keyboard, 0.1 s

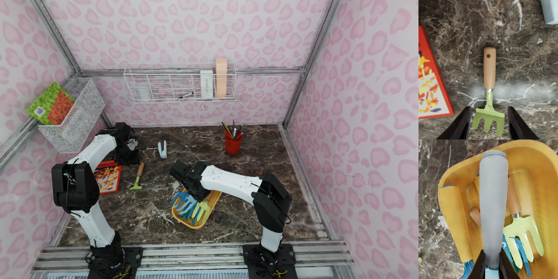R -63 762 370, -4 96 27, 68 23 -69, 17. L -389 766 525, 1 99 15, 100 -1 2, 42. Camera 873, -1 75 66, 100 2 0

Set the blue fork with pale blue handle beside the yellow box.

R> d1 f2 s1 x17
